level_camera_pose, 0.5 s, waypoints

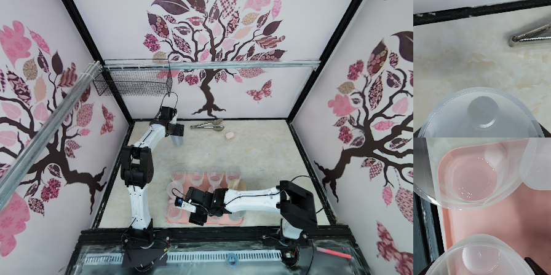R -66 817 215, -47 88 7, 15 -1 99, 71. L -193 762 664, 9 80 59, 99 0 -16, 82. Camera 887, 0 78 62, 100 1 0
R484704304453588507515499599071 L452690416509580559599500484082

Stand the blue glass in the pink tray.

R484703304453588508515499599090 L453683413511580559598500482078
